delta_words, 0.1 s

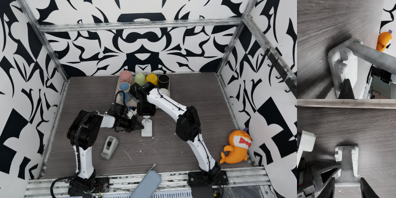R -9 877 500, 1 100 4, 100 -1 -1, 41. L -36 963 465, 87 50 0, 49 -87 -7, 0. Camera 983, 0 82 57, 100 0 0

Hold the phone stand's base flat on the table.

R left 4 up 2 away 6 tipaway 2 tipleft 1 close 4 L left 10 down 25 near 13 tipnear 4 ccw 1 tipleft 5
